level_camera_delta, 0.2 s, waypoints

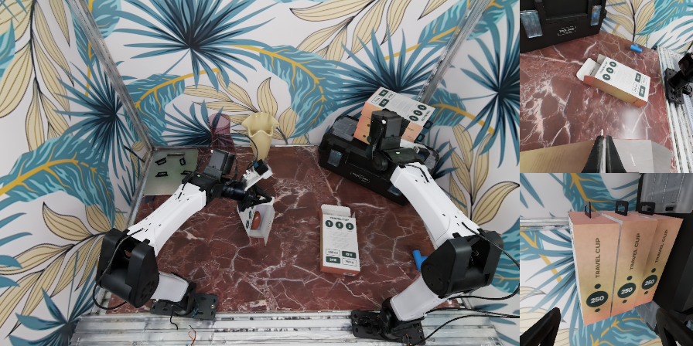R 402 548 583, 55 34 76, -20 94 -28, 89. L 19 663 413, 86 50 5, 21 -26 -94, 2. Camera 883, 0 79 61, 100 0 0

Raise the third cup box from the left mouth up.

R450480438502491492501 L491458508502470467498
